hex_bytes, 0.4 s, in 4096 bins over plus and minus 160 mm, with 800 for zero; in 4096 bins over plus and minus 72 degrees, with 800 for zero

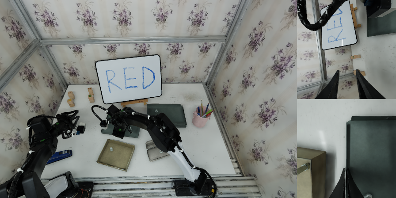R -186 842 435, -32 95 3, 15 2 99, 2. L -385 672 463, 39 27 88, -9 96 -26, 34. Camera 863, 0 76 65, 100 0 0

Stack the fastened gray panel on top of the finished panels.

85A7BE59781F7BB80CFFF800800800800800800A12
